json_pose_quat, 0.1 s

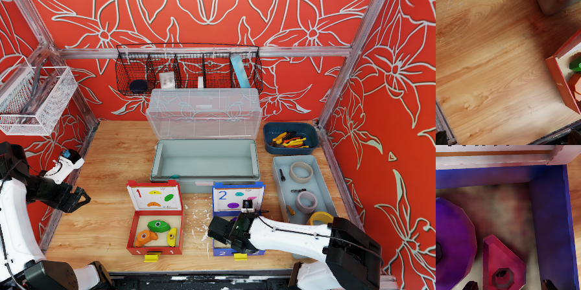R 155 -164 57, 39 -25 -88, -11 -97 23, 46. L 211 370 255, 38 -17 -91, -42 -91 -1, 96. Camera -132 -56 877, 64 1 -76, 0 -100 -1
{"right": {"position": [0.155, -0.164, 0.057], "rotation": [0.124, 0.970, -0.031, 0.207], "gripper": 0.046}, "left": {"position": [0.211, 0.370, 0.255], "rotation": [0.043, 0.954, -0.212, 0.206], "gripper": 0.096}}

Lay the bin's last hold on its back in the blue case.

{"right": {"position": [0.152, -0.169, 0.068], "rotation": [0.127, 0.970, -0.031, 0.203], "gripper": 0.045}, "left": {"rotation": [0.042, 0.954, -0.212, 0.206]}}
